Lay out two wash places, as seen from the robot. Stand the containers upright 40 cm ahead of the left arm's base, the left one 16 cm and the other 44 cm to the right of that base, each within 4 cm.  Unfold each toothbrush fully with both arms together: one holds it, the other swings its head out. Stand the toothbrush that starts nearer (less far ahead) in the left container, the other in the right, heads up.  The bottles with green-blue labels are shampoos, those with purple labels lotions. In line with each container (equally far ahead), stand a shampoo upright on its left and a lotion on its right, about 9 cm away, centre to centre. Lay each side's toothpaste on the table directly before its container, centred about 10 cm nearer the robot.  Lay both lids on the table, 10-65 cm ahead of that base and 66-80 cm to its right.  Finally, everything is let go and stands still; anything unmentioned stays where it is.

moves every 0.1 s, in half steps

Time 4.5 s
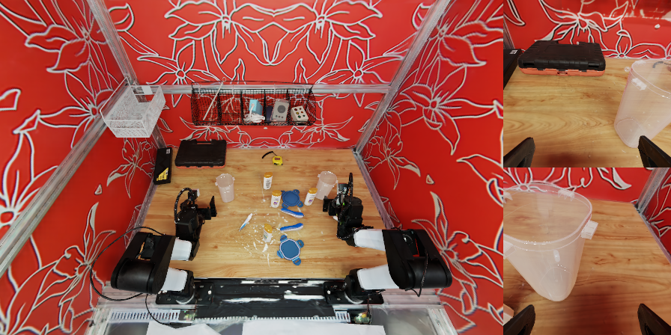C549 R597699376512545588599486493094 L443693372500523597600495501094

L507540467459496506500
L516580433417492510500
L539558403390498515485
L550546382367504521485
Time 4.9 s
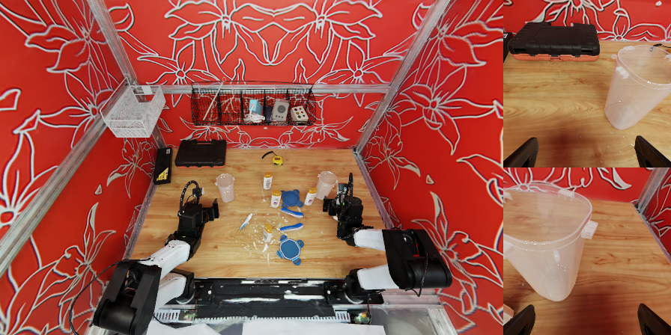C549 R597699376512545588599486493094 L449694369501543590600497500084

L581522391362514519478
L612480404362524513485
L644456420369532507477
L661458431373538504484
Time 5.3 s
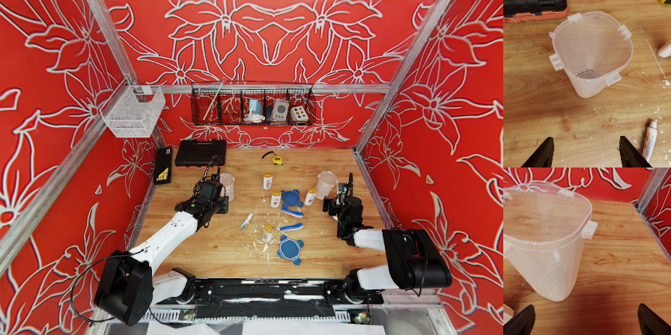C549 R597699376512545588599486493094 L468687367510579561599497487055

L651494416382544511491
L620530399394546516500
L568572396415548530500
L544584422434554534500
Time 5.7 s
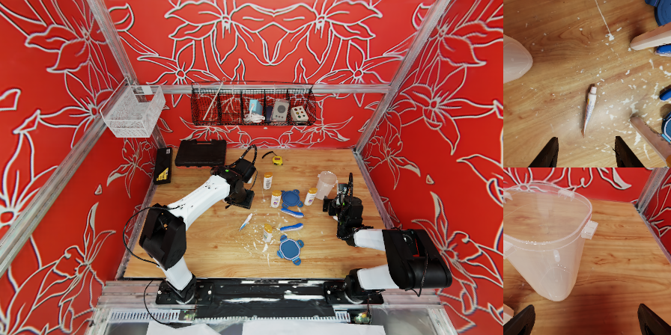C549 R597699376512545588599486493094 L491691360513598517593493465050

L518594458456554538500
L502600484470552537500
L494578497484534525500
L494554501493518513500
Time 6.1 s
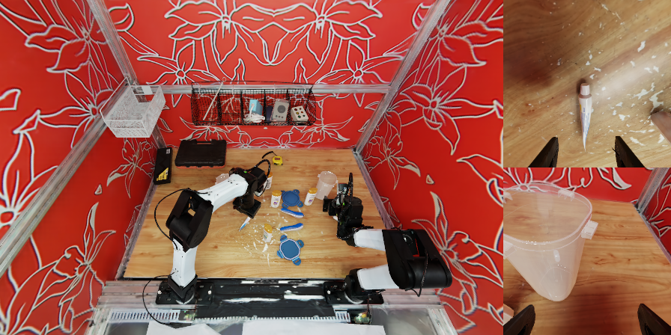C549 R597699376512545588599486493094 L493706358501600499585499447050

L498520504499508506500
L496508500
L492508495497502506500
L491508491495502508500
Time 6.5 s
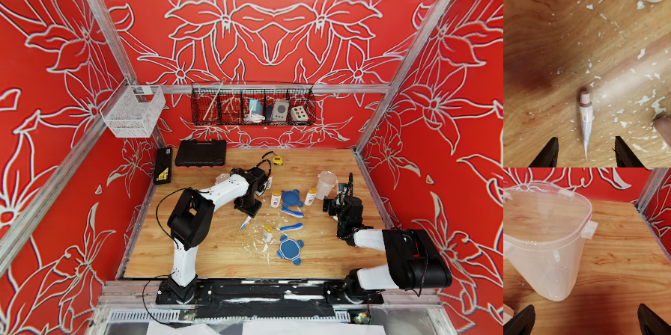C549 R597699376512545588599486493094 L494707359502600501584499446050

L489508491495502508500
L489508491495502508500
L491508489495502508500
L491506489495502506500
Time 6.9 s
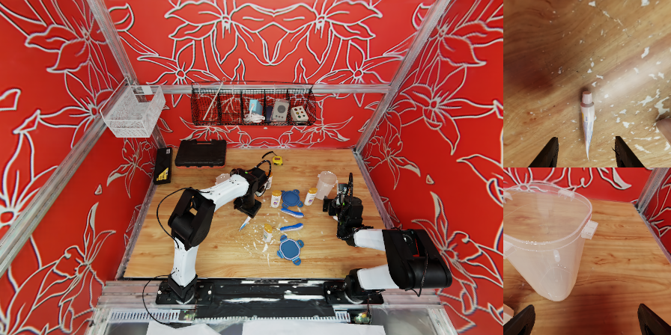C549 R597699376512545588599486493094 L494708359500600501584500445050

L493504491
L495502493
L496502496
hold
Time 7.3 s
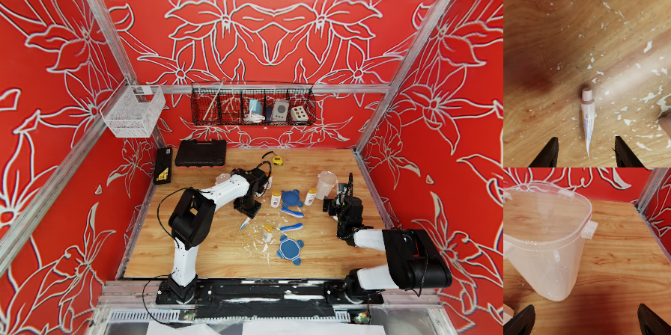C549 R597699376512545588599486493094 L493708358499600500583501445050

hold
hold
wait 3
L502522498
L503546494500502500500
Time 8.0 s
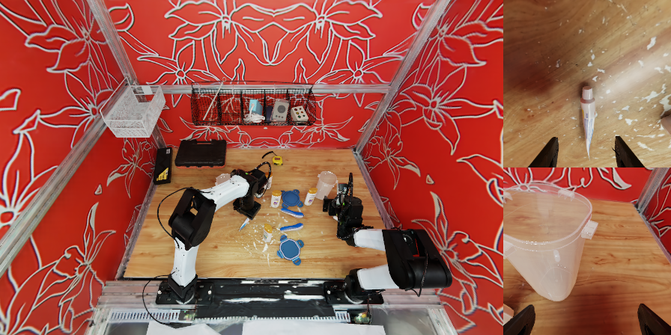C549 R597699376512545588599486493094 L493709358498600499583501445050

L503558494
L508558503
L513540511507502495500
L514526517509502493500
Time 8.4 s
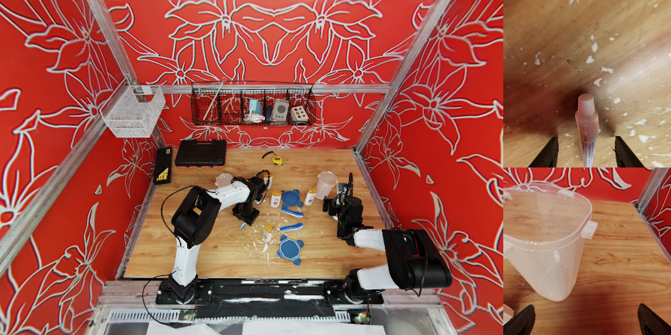C549 R597699376512545588599486493094 L491718355496600496583501444050

L514512517509500495500
L513504513507500495500
L509502511504500496494
L507502509502500498494
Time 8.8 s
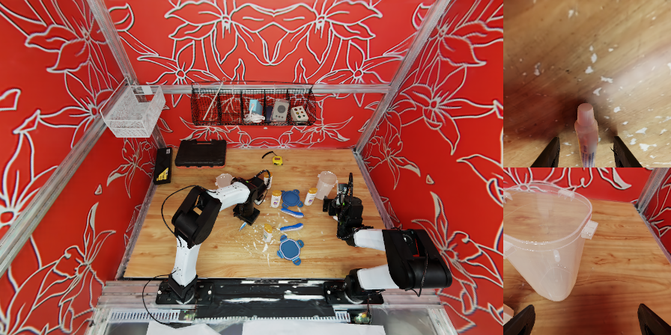C549 R597699376512545588599486493094 L492719356498600498583501444046

L507502507502500498488
L507502507502500498488
L507498509502500498488
L505498507502500498488
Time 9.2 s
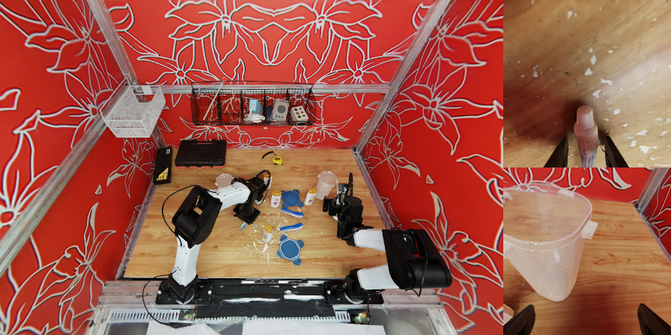C549 R597699376512545588599486493094 L492720356498600498583501444029

L505498507502500498488
L505498507502500498488
L504498504502500498488
L504498504502500498490
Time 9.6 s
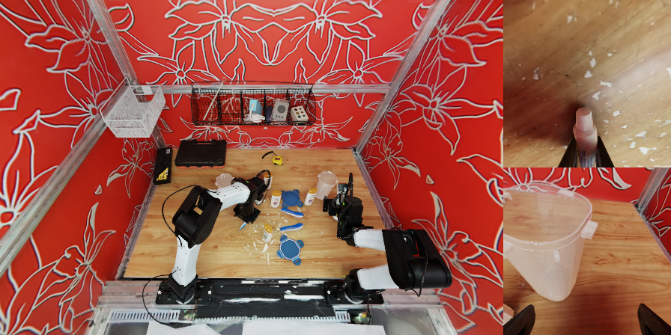C549 R597699376512545588599486493094 L492720356498600499583501444014

L504498502502500498492
L502498502500500498492
L502498502500500500493
L502498502500500500495
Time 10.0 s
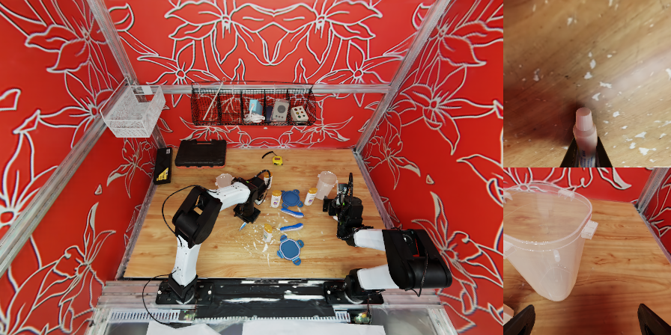C549 R597699376512545588599486493094 L493720356498600499583501444013

L502498502500500500504
hold
hold
hold
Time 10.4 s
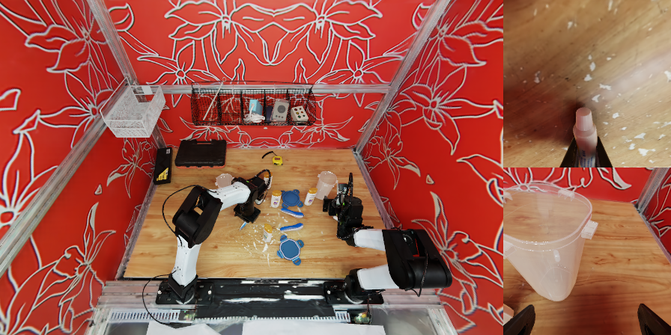C549 R597699376512545588599486493094 L493719357499600499583501444013

hold
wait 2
L498468500502508498500
L498436502504516496500
L488402499502548498500
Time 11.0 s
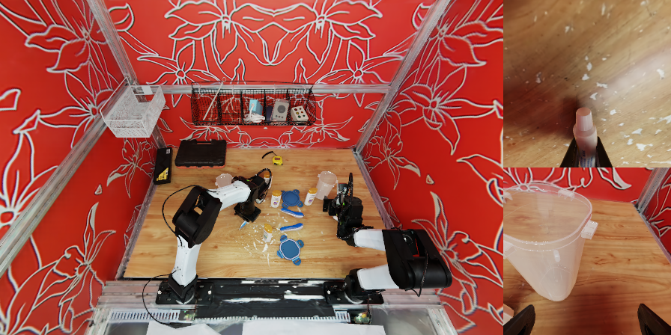C549 R597699376512545588599486493094 L493717357498600499580501440013

L478372496500576500500
L472372499502600500500
L466388503502612500500
L454444500496612504500
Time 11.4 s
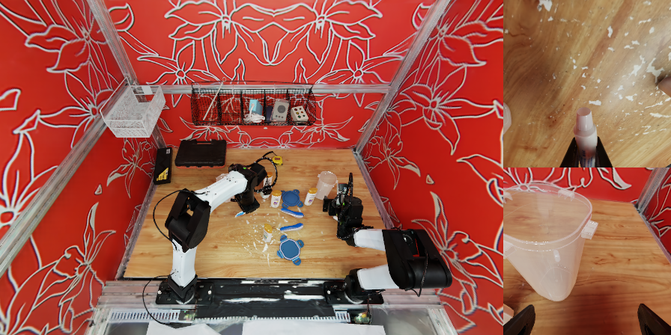C549 R597699376512545588599486493093 L493700361501600503546502411013

L452490499491610507500
L457532506495596506500
L466560515502584502500
L473590511502558500500
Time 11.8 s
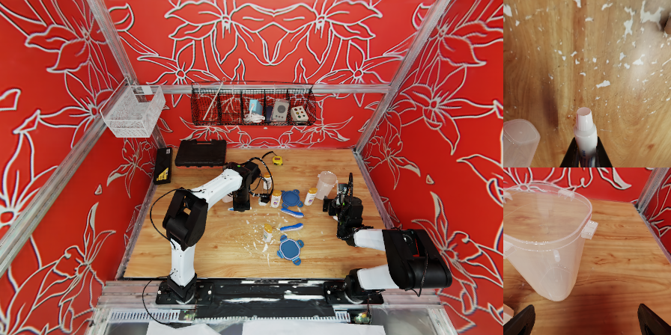C549 R597699376512545588599486493093 L489702362500600501507501400013

L477606512502538498500
L485590509502518498500
L491570505502506498500
L497542506
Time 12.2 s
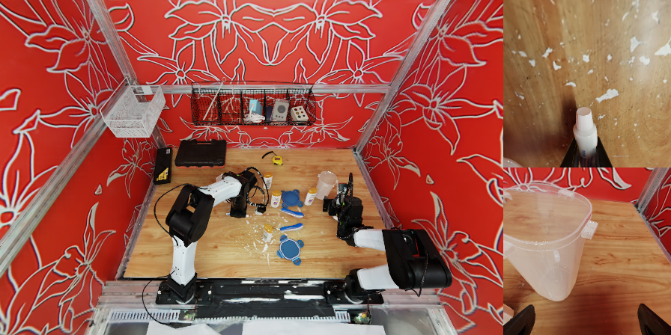C549 R597699376512545588599486493093 L485717362498600499492499400013

L498528504
L496518500
L492514495
L491512491
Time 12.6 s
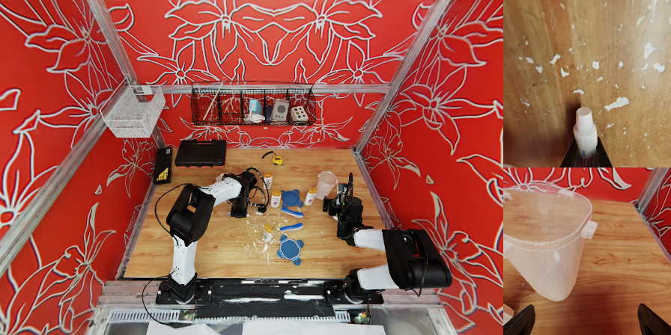C549 R597699376512545588599486493093 L486718363500600502492502400013

L491510491
L491510491496498502522
L491510491496498502522
L491508491496498502515
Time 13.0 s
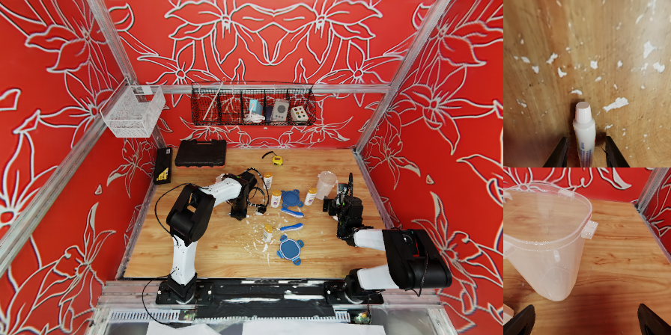C549 R597699376512545588599486493093 L486719363499600501492501400033

L493508493
L496504496
hold
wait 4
L500456498500498498500
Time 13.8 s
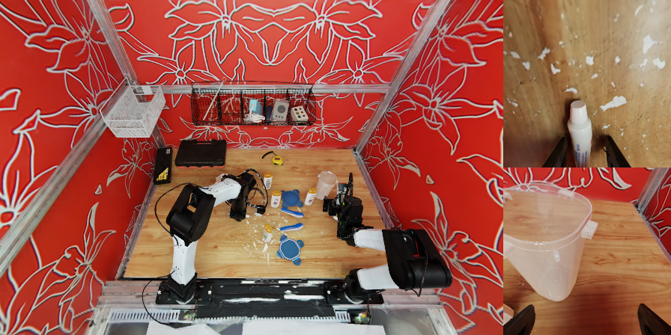C549 R597699376512545588599486493093 L485719362499600500493500400034

L500414500502498496500
L501374508507490495500
L506340519513482491500
L505318531517468486500
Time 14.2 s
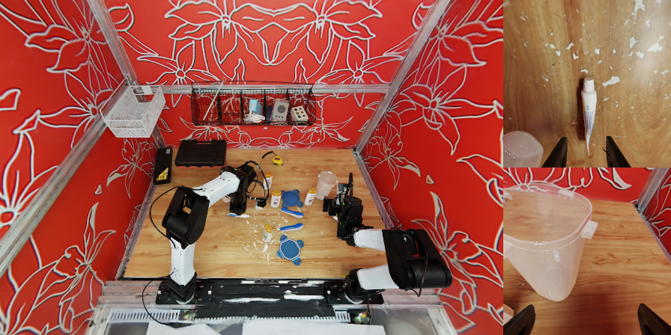C549 R597699376512545588599486493093 L486705365500600503497503400034

L503314534520454484500
L493318529520444480507
L486320523518438478507
L480354520512430477500
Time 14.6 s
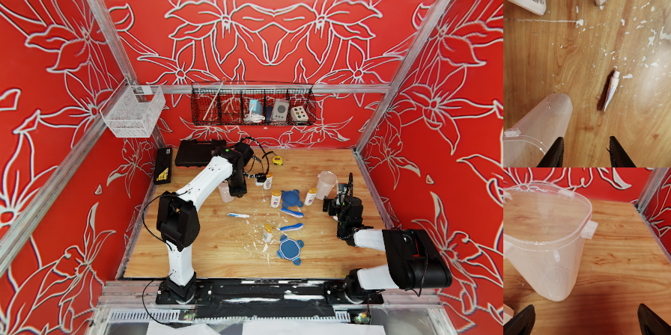C549 R597699376512545588599486493093 L486679373507598516524514404040

L480384524508422477500
L475432526502412476500
L475466532496404476500
L474498540490400477500
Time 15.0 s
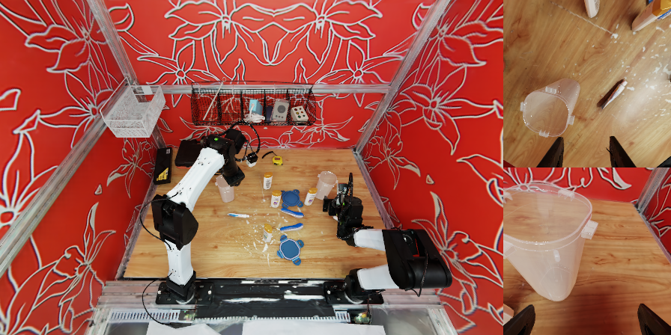C549 R597699376512545588599486493093 L480669378509597521562511422040

L473514550490398477500
L477524546494410477500
L482528544502420478500
L493522531507454487500
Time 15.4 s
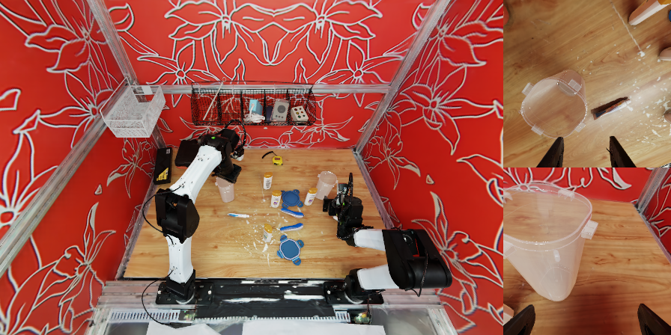C549 R597699376512545588599486493093 L475677382507598518589502455040

L502516522509482493500
L508494519511496495500
L508486517513500495500
L507482513511500495500
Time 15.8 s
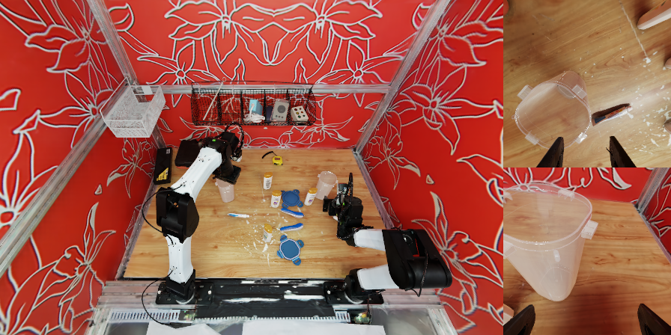C549 R597699376512545588599486493093 L475680383507598518591501459040

L505482511510500497500
L505482511508500497500
L505482511508500497500
L503482508508500497500
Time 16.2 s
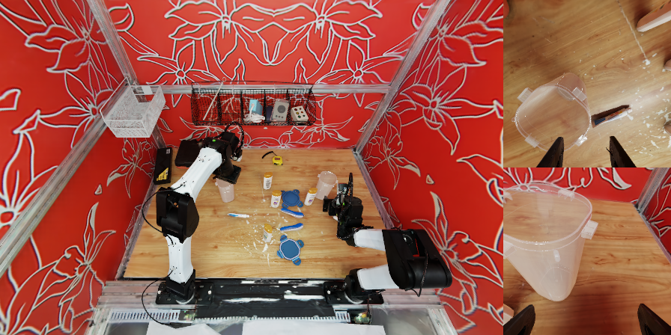C549 R597699376512545588599486493093 L475680384508598519591501459040

L503482506508500497500
L502484504506500499500
L502484500
L500488500
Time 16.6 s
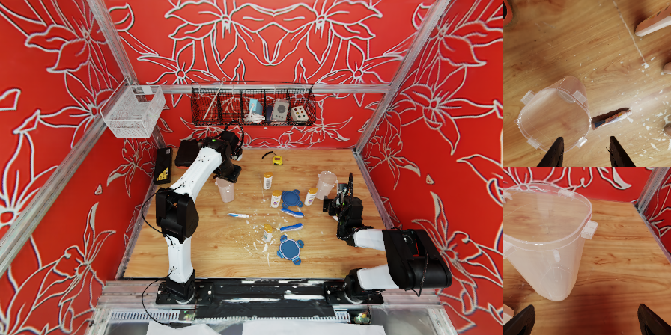C549 R597699376512545588599486493093 L475679385508597521591501459040

L500490500
L500494500
L500494500
L500496500
hold
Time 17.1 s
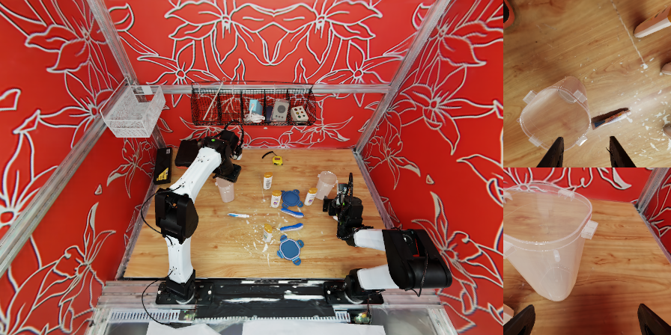C549 R597699376512545588599486493093 L475678385509597522591501459040

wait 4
L504524504
L505546511502500498500
L507566511
L505580511
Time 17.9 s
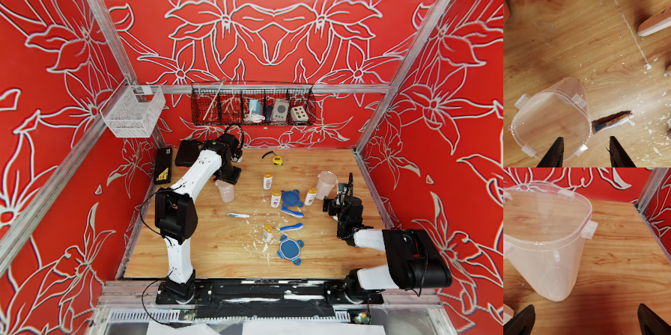C549 R597699376512545588599486493093 L475683385509597521591501459040

L507562513
L505544513502500498500
L505526511
L503520506
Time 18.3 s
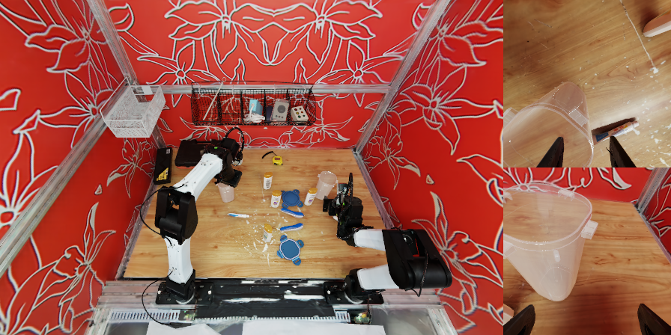C549 R597699376512545588599486493093 L476687386509597523591501460040

L502520502498500502495
L500522500498500502495
L498522500498500502490
L498522498496500502490
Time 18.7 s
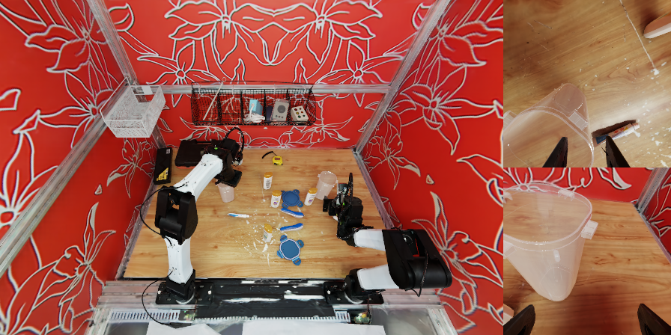C549 R597699376512545588599486493093 L476688386509597523592501460031

L500516498498500502490
L502510500498500500490
L500510500498500500490
L500508500498500500490
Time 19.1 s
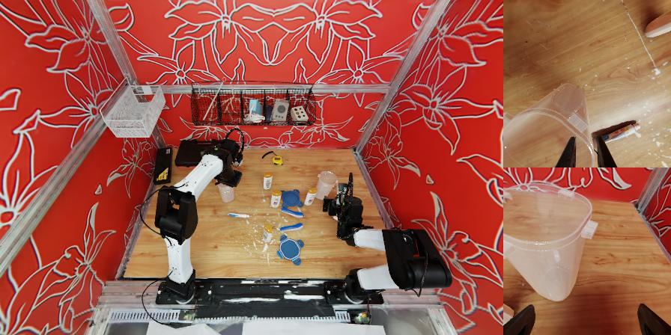C549 R597699376512545588599486493093 L476689386509597523592501460016

L500508500498500502491
L500506498498500502493
L498506500498500502494
L498506500498500500495
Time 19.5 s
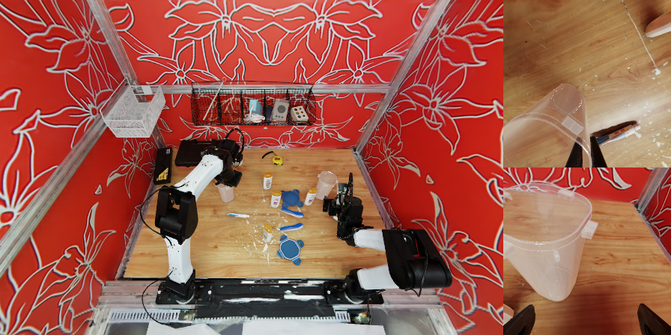C549 R597699376512545588599486493093 L476689386509597523592501460006

L500504500498500500495
L500504498498500500495
L500504498498500502495
L498504500498500502505
L498504500
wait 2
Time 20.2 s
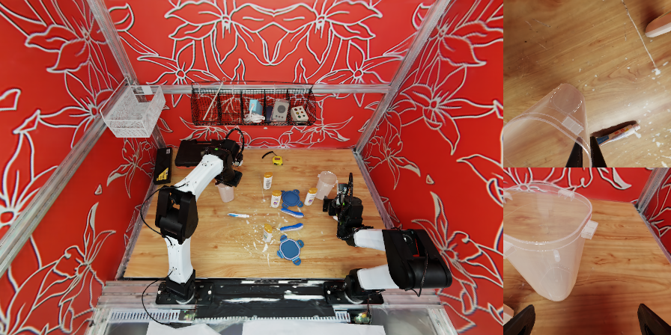C549 R597699376512545588599486493093 L476689386509597523592501460006

hold
hold
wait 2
L500488496
L502472496
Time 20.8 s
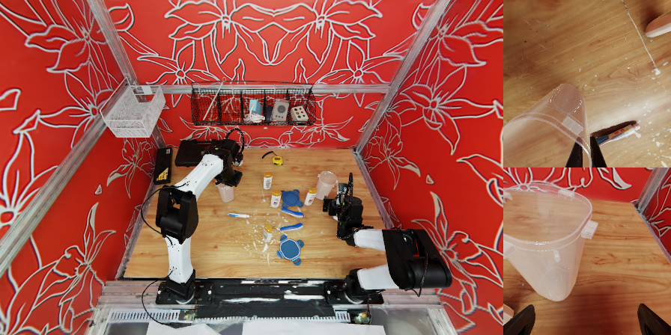C549 R597699376512545588599486493093 L476689386509597522592501460006

L515454491
L527436489500498500500
L546434486
L558444485504496498500
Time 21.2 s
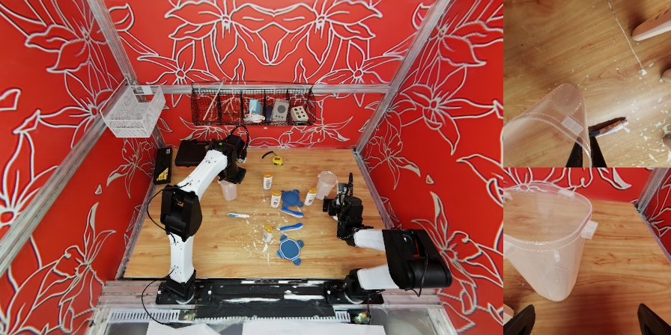C549 R597699376512545588599486493093 L481684386509597521591500459006

L544476484
L527498489504496500500
L507512495506498499500
L498520500508498499500
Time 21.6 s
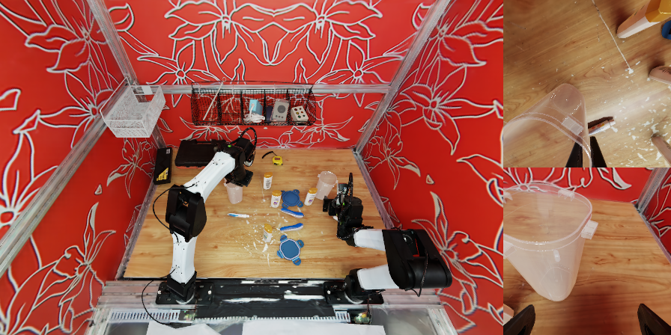C549 R597699376512545588599486493093 L487687382508598517591500459006

L497514506510498497500
L501502514515498495500
L500502516512498497500
L500504516510500497500
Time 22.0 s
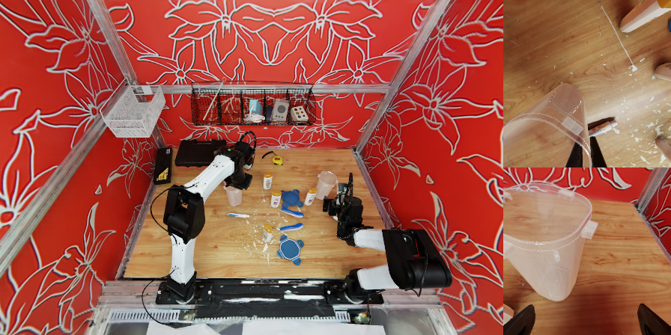C549 R597699376512545588599486493093 L487689382508598518591500459006

L502504516510500499500
L501504512508500499500
L499502512506500499500
L499502510506500499500
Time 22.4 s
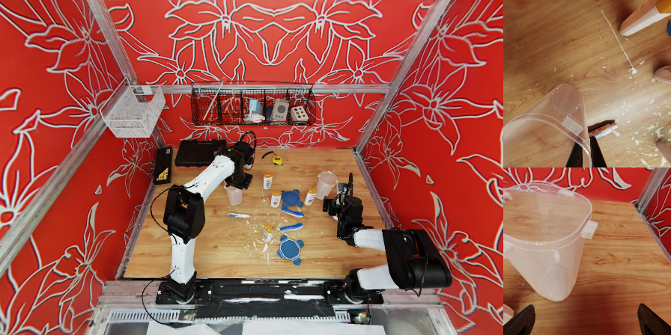C549 R597699376512545588599486493093 L487689382509598519591500459006

L499502510506500499530
L499502510506500499530
L499498508506500499518
L499488508
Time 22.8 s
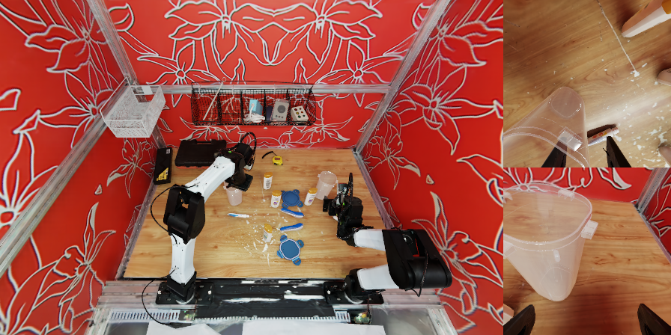C549 R597699376512545588599486493093 L487692383509597521591500459035

L498486504
L496488500
L496488498
L498490498
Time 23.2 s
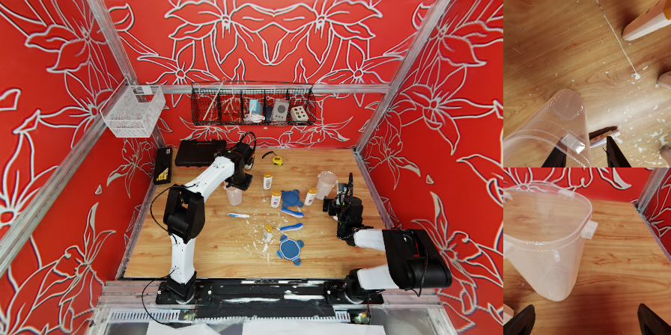C549 R597699376512545588599486493093 L487691384509597522591501460035

L498490496
L498490496
L498490496
L498490496
L498494496
hold
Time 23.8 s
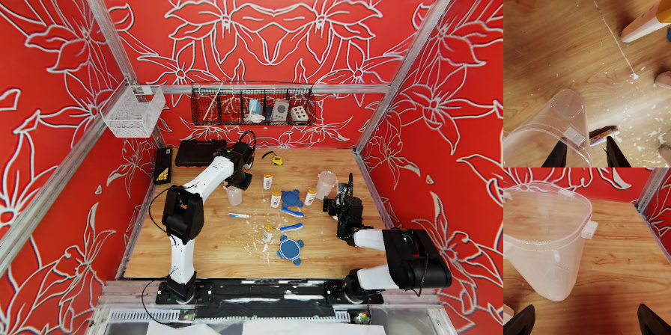C549 R597699376512545588599486493093 L487690384510597523591501459035

L500502498
L500504498
hold
hold
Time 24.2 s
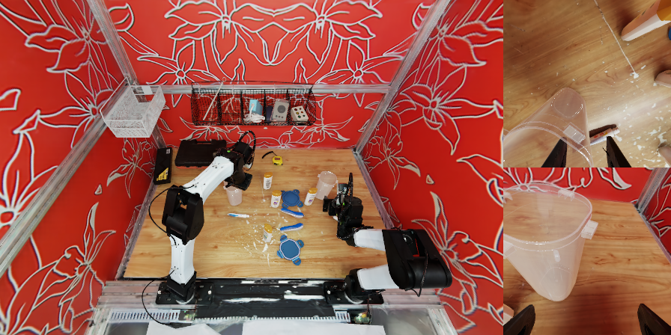C549 R597699376512545588599486493093 L487690384509597522591501459035

hold
L497468492496500502500
L493436485494500503500
L509408495496510498500
L522406504499520492500
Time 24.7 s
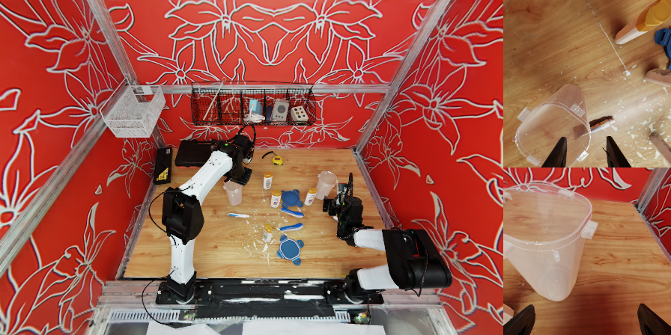C549 R597699376512545588599486493093 L487677384511596525591501458035

L558438522502548478510
L589470539505574466510
L611494561520592458515
L621496578535600451511
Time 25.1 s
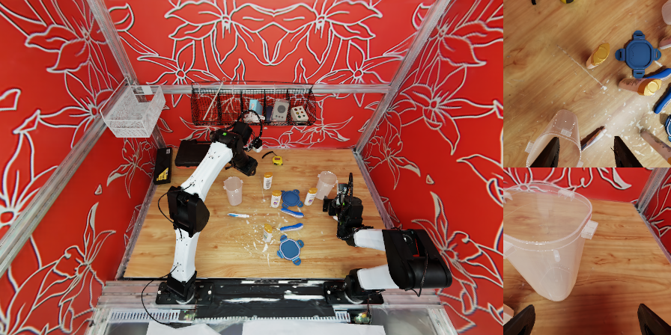C549 R597699376512545588599486493093 L496669390529593525577493436048

L617506578549600450507
L615510579559596447500
L597534562553584455500
L582558550542574462500
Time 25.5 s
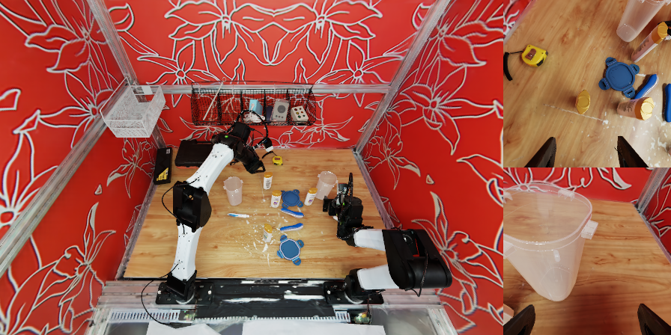C549 R597699376512545588599486493093 L511673400560577522537498407055

L553568535520546476500
L528566523503520488500
L515540511499508492500
L513520509499504492500
